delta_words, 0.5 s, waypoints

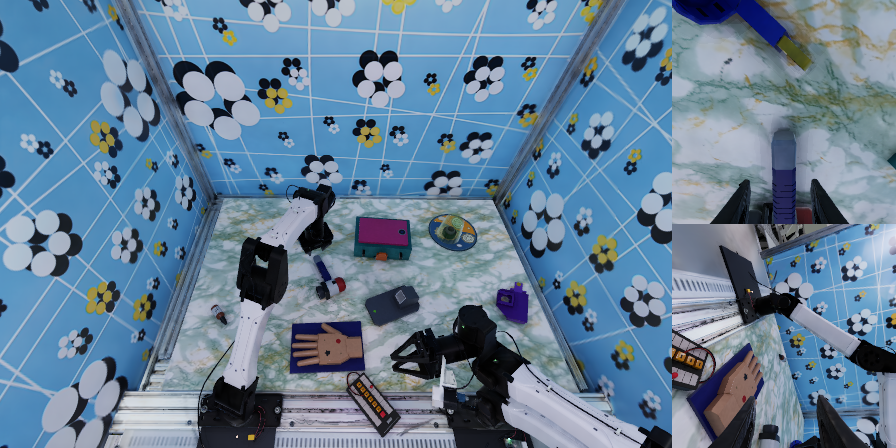R 138 717 193, -97 13 -19, -17 -95 25, 44. L -67 810 561, -1 100 4, 91 0 42, 43. Camera 883, 0 77 64, 100 0 0

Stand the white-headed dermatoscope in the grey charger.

R left 6 down 21 near 13 tipaway 2 ccw 4 tipright 2 close 1 L close 1
